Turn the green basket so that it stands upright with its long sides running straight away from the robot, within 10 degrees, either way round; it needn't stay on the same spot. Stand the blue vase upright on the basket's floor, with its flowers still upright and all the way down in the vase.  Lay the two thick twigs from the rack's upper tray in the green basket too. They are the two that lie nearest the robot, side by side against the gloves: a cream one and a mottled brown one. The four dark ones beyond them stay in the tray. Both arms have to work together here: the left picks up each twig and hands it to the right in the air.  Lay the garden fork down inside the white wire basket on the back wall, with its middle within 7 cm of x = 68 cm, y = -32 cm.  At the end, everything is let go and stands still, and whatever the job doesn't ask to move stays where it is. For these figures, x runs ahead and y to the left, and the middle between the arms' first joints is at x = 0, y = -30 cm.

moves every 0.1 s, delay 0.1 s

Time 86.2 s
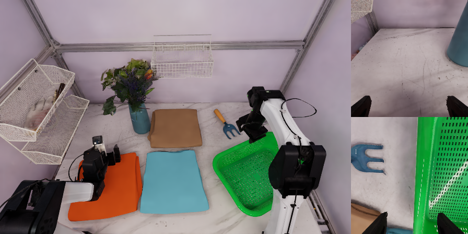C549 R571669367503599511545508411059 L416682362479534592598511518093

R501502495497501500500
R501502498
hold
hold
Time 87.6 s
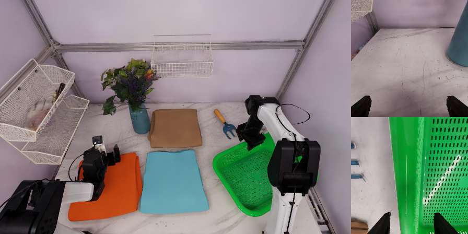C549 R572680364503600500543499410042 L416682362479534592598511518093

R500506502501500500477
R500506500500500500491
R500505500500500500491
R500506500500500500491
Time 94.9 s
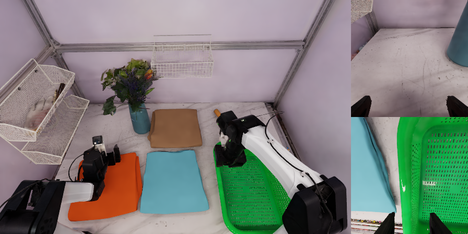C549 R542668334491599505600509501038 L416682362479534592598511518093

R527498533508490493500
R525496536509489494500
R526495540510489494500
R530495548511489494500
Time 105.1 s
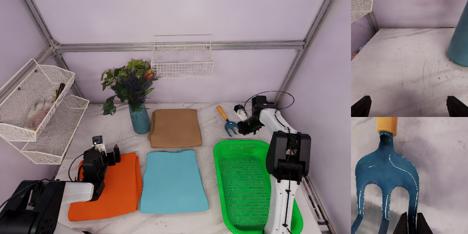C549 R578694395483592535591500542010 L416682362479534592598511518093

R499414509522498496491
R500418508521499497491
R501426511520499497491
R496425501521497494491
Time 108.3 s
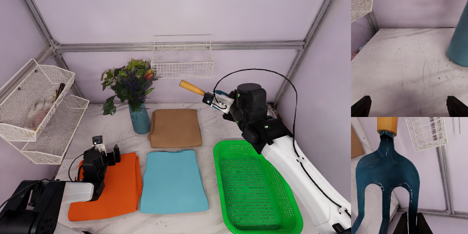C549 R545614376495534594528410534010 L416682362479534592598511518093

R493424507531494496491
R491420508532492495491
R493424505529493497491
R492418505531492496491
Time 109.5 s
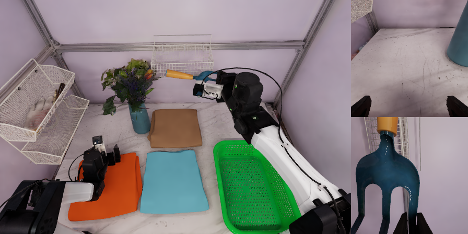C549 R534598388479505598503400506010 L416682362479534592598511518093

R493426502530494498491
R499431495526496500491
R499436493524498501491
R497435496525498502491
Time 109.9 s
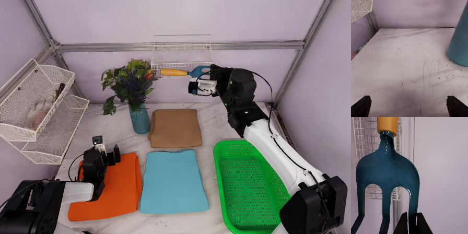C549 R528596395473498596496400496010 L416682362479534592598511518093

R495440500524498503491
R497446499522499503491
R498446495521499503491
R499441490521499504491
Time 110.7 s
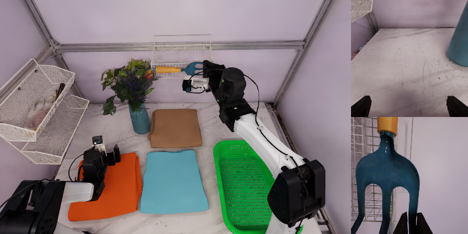C549 R523597403469490595492401487010 L416682362479534592598511518093

R503444489518500505491
R505444487518500505491
R507443485517500506491
R509441484517500506491
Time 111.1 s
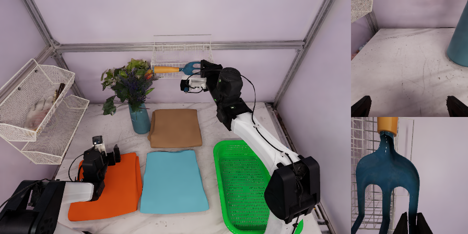C549 R521598404468490594491401486010 L416682362479535592598511518093

R509440483517500506491
R509440483517500506491
R509441483517500506491
R509447484516500506491
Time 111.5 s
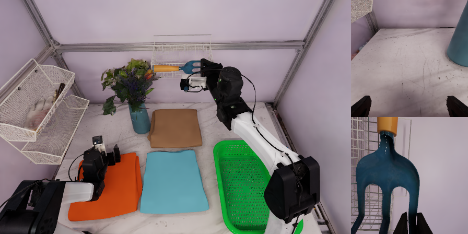C549 R521595404468487594492402484010 L416682362479535592598511518093

R509459486512501505491
R508471488508501503491
R506479490505501502491
R505484493504501501491
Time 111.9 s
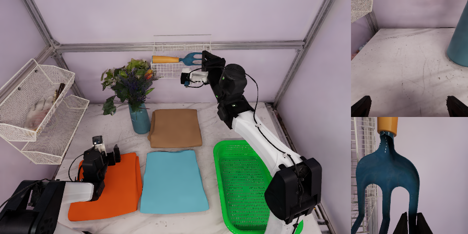C549 R521586402468477592495404474010 L416682362479535592598511518093

R503491496
hold
R500506503
R499508503
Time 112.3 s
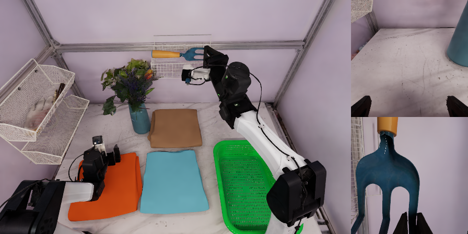C549 R522581400469472591496405470010 L416682362479535592598511518093

R499507503
R499507503
R499507503
R499507503
R499507503
R499507503
R499506502
R499506502
R500505502
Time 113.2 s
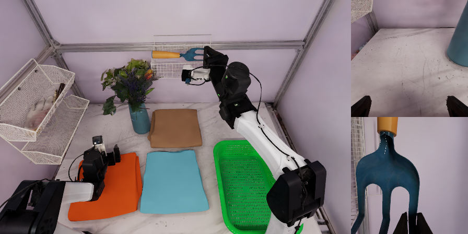C549 R522582400469473591496405470010 L416682362479535592598511518093

R500505502
R500505502
R499502512
R498500523498501499491
R497497535498502498491
R498497542497503498491
R500499544496504497491
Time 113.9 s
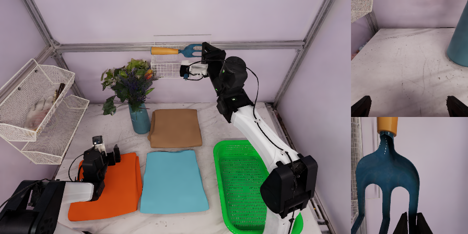C549 R521580406469473591495405470010 L416682362479535592598511518093

R500502544495504496491
R500510539493504493491
R501520535491504491491
R501533524488503488491
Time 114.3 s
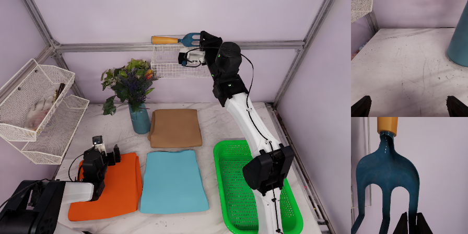C549 R520576418471474592492405471010 L416682362479535592598511518093

R501540515488503486491
R501536509489502489491
R502525503492501490491
R505504495497501493491
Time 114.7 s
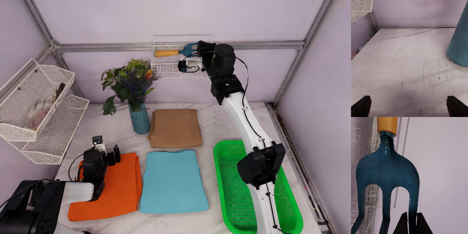C549 R520591425471491595480403484010 L416682362479535592598511518093

R505496492500500494491
R506493491501500495491
R506490490501500495491
R506488491502500496491
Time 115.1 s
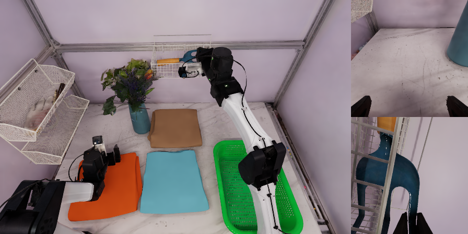C549 R519597425471498596473404490010 L416682362479535592598511518093

R506490492501500496491
R505493492500500496491
R505492493501500497491
R505492493
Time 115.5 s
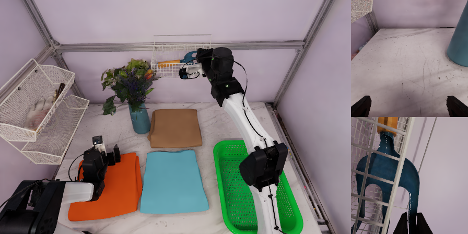C549 R520597424471500596469405490010 L416682362479535592598511518093

R505491494
R504491495
R504490496
R504490496
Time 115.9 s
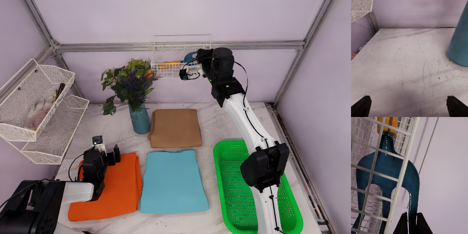C549 R520597424471500596468406491010 L416682362479535592598511518093

R504490496
R504491496
R502491496
R499493496
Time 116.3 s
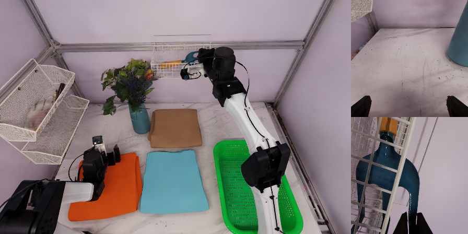C549 R521597423472500596467406491010 L416682362479535592598511518093

R498496498
R498499499
R498500500
hold
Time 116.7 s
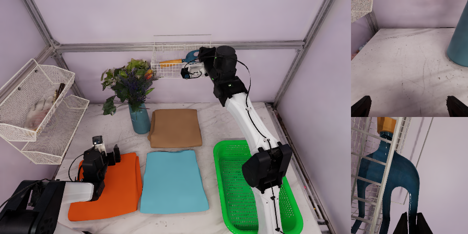C549 R521595422471499596468406490010 L416682362479535592598511518093

hold
hold
R499500500500500500514
R499500501500500500512
R500500501500500500510
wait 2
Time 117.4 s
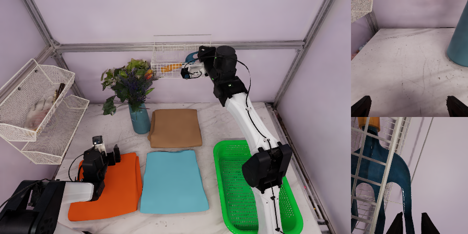C549 R521595422471499596468406490020 L416682362479535592598511518093

hold
R505499500500505500500 L499487496499502499476
R510500499499510500500 L499474492498503497476
R515498499499512500500 L499460489498504496460
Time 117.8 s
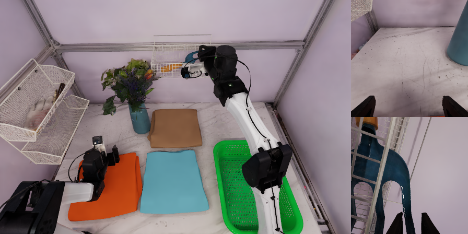C549 R522594422472499596468406489020 L416681361480535591598511517076

R519496499499514500500 L498455489498505496465
R519494497499513499500 L499462489494505495478
R519488495500512499500 L500470489491504495481
R518483493500510499500 L501471489490503496484
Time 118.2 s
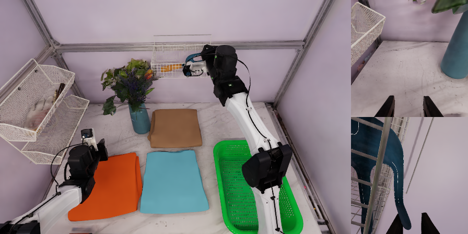C549 R527594423483499599467406493020 L414663358484532593599507515032

R518481492500509499500 L500470490490502496492
R515483490500506500500 L499467491491501496500
R512488489500505499500 L497465493492499496500
R509491488499503499500 L497464493492498497500
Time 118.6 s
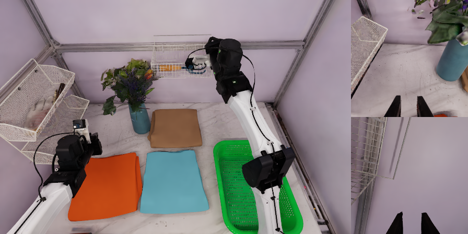C549 R531585420489494599468406491020 L414650357486537592599506513020

R507492483498502503500 L497463493493497497500
R507494480497500507500 L496461493494496497500
R506497478496500510500 L495461493494496498500
R504502479495499513500 L494462494494495498500
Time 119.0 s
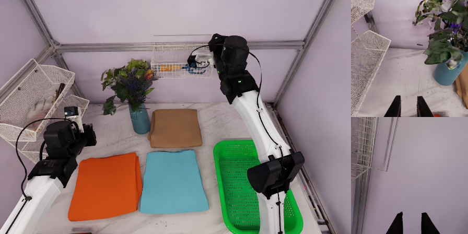C549 R533579414490493599470405490020 L414635357486539591599505513020

R501507481493498516500 L493465495493494498500
R499513484492497517500 L492467495492494498500
R498517486491496518500 L492467494492494498500
R497521486490496517500 L492465494493494498500
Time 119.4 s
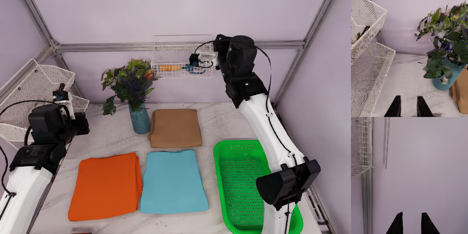C549 R534577407489494599484402493020 L413620358484541590599504516020

R496522486490495518500 L492465493493494499500
R495521485490495518500 L488467495492493498500
R495521484490494518500 L485468496492492498500
R494520484490494518500 L482471497491492498500
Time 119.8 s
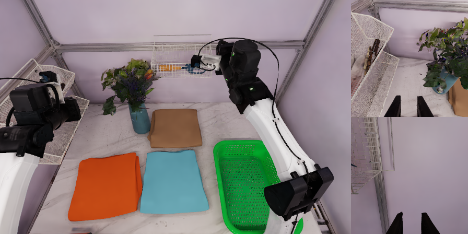C549 R535580402487498599501400498020 L412604358481543588598504519020

R494521484489494518500 L472483500490492498500
R494522484489494518500 L463494503489492498500
R494523485488494517500 L459504505489492497500
R494525485488494517500 L462513509489495497500
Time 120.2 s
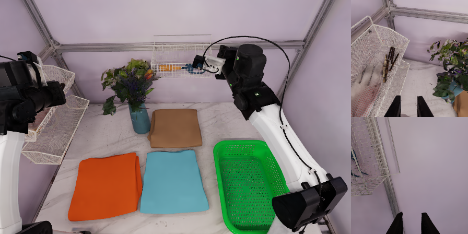C549 R534581396482500598518402504020 L402594361472546584596504529020

R494525485488494517500 L465516510490497497500
R495526484487494517500 L465517511491498497500
R495527482487494520500 L467515511493499498500
R496527479486493522500 L470513511494499498500
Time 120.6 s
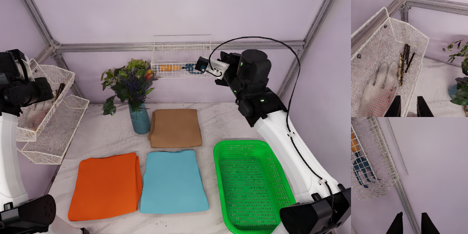C549 R533584390477503597534406511020 L389597366468554578593504536020

R496529477485493524500 L483509506496500498500
R496526477485493525500 L494504503
R496526476485492526500 L501502499
R496526478485493525500 L501500498
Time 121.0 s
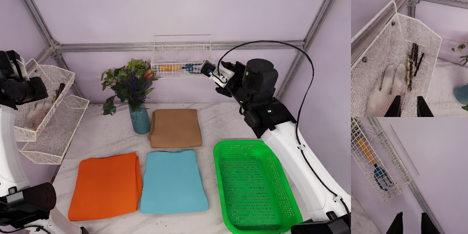C549 R532588381469506595552418522020 L383600369467558575593504537020

R496524486487494519500 L501499499
R497521490489496517500
R498521492490496515500
R499523492490497513500
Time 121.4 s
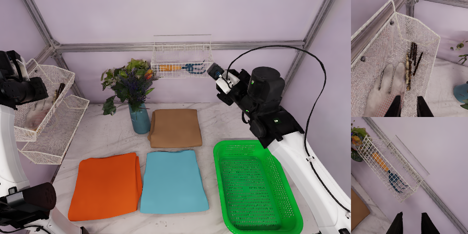C549 R531590375462507592565431532020 L383600369468558575593504536020

R500518493492497512500
R500514495493498510500
R500514496494498509500
R500516496493498508500
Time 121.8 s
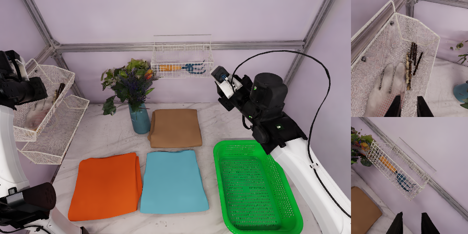C549 R531592372459507591571441537020 L383599368468558575593504536020

R500518496493498508500
R500517497494499507500
R500515500495499505500
R500514502496500503500
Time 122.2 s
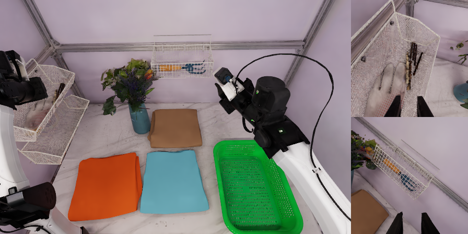C549 R531593369457507590575447540020 L383600368469558575593504536020

R500513503496500502500
R501514504496500501500
R501514504496500501500
R501513503496500500500
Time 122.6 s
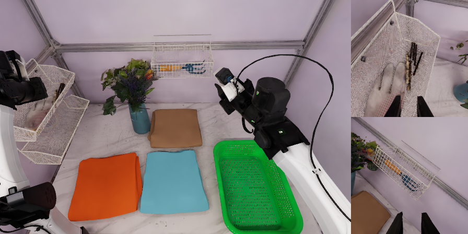C549 R531594369457507590576449540020 L383600369469558575593504536020

R500509502
R499505502
R500504502
R500504502
R500504502
R499504502
R499504501
R499504501
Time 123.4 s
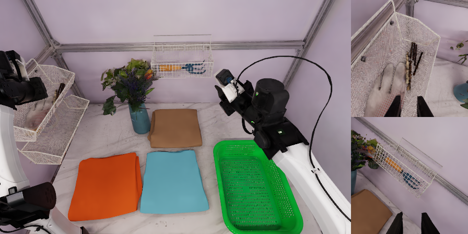C549 R531596369456508590576450541020 L383600369469558575593504536020

R499503501
R499502501
hold
hold
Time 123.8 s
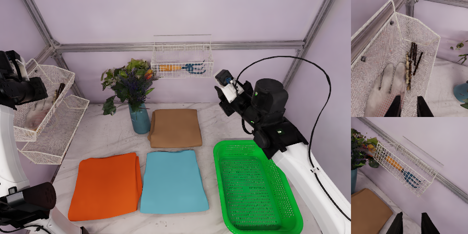C549 R531597370457509590576450542020 L383600369469558575593504536020

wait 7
L495505510501501499500
L491510520502502498500
L486516531503504497495
L484520539503505496495
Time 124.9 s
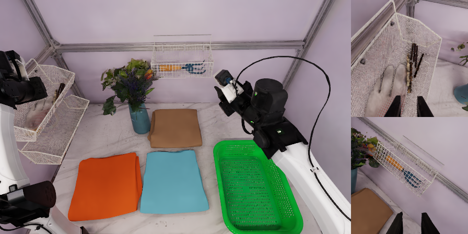C549 R531597370457510590576450542020 L381601371469558575593503536019

L486519539504505496500
L487517540505506496500
L488511540507506496500
L488507538508505496500
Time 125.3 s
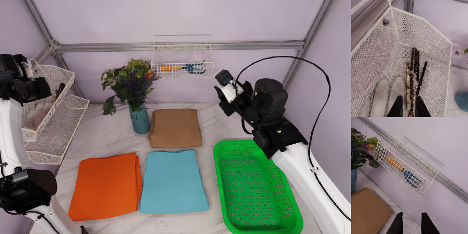C549 R531597370457510590576450542020 L376610383475559576595498533016

L490509533506505496500
L493512527503504496500
L496511522502503496500
L497510517502502497500
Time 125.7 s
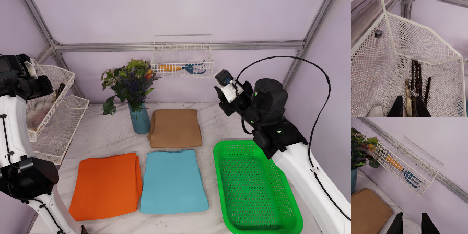C549 R531597370457510590576450542020 L372615392479557579596494529016

L499508511501502497500
L500508509500501497500
L499509508
L500511506499501497500
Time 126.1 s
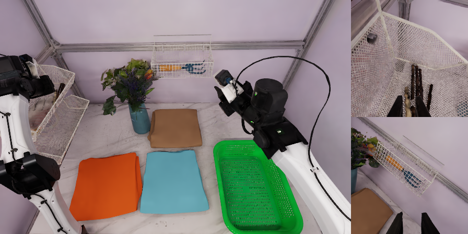C549 R531597370457510590576450542020 L371617396481557580596493528016

L501512505498501497500
L500514505497501497500
L500516506497500497500
L501513504497500497500
